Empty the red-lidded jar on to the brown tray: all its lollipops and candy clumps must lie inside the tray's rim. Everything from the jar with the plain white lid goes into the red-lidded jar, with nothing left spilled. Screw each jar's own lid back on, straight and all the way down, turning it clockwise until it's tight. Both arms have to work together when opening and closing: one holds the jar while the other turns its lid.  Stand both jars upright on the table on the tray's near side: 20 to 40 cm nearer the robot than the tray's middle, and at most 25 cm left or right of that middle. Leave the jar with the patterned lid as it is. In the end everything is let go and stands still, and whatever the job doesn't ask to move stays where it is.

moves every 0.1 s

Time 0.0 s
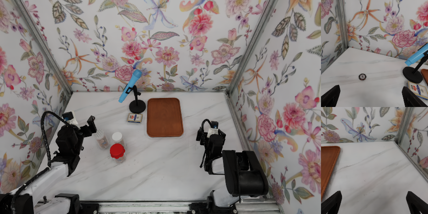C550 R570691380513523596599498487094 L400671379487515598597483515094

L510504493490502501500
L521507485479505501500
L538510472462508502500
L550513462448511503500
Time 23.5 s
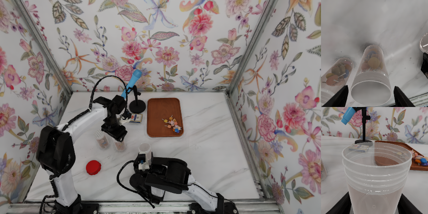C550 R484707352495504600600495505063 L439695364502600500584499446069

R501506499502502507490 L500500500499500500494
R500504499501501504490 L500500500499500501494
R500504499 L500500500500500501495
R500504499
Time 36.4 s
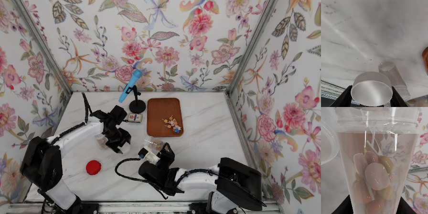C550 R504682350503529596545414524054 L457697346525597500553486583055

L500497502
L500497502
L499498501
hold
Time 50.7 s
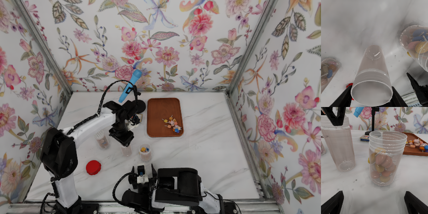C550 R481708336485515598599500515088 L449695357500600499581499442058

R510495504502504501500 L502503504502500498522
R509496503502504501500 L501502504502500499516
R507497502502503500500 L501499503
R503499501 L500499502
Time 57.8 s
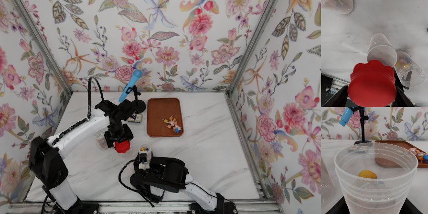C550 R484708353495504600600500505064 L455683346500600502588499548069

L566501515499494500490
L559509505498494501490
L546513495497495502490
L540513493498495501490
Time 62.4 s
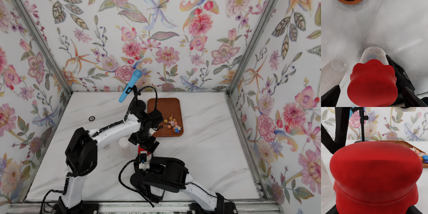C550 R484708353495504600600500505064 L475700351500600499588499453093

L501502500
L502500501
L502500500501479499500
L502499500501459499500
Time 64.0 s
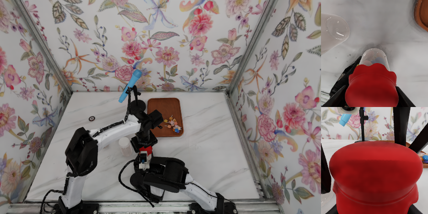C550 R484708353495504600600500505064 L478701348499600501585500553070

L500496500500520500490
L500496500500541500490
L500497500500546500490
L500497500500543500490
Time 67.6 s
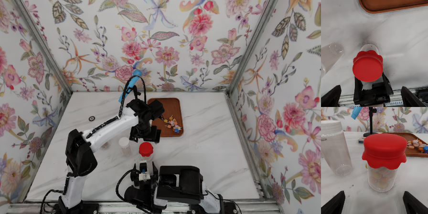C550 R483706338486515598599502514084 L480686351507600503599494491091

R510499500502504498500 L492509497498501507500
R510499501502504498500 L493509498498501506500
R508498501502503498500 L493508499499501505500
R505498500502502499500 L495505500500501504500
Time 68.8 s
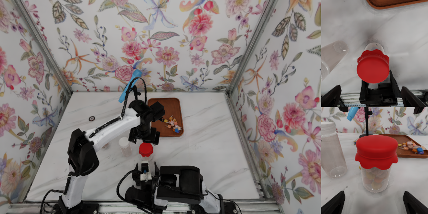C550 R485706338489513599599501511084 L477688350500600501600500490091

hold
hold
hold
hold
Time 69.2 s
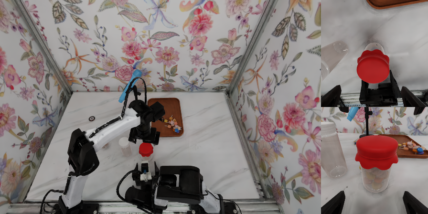C550 R485706338489513599599501511084 L477688350500600501600500490091

hold
hold
hold
hold
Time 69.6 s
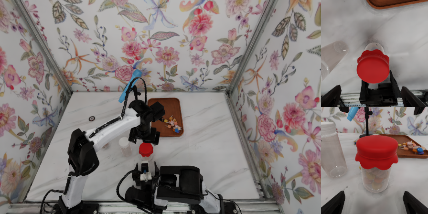C550 R485706338489513599599501511084 L477688350500600501600500490091

hold
hold
hold
hold
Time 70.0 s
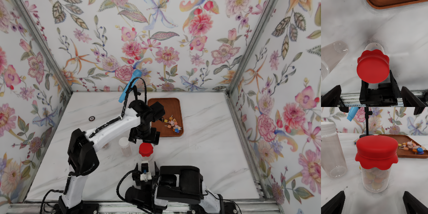C550 R485706338489513599599501511084 L477688350500600501600500490091

done
